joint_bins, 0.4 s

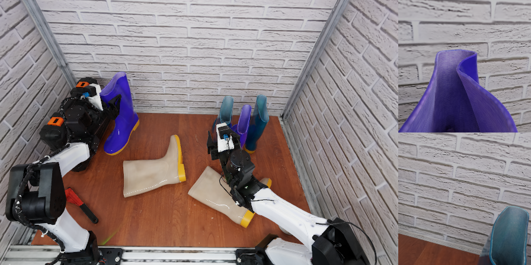R joints 36 67 37 34 24 -11, 358 -134 305, 98 21 3, 20 -97 17, 67. L joints 5 98 62 44 22 -4, 521 287 322, 95 -29 12, -30 -95 3, 54. Camera -111 -42 868, 64 -3 -77, 0 -100 4

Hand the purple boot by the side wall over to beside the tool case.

138 137 96 182 175 125 182 127 155 134 144 97 135 36
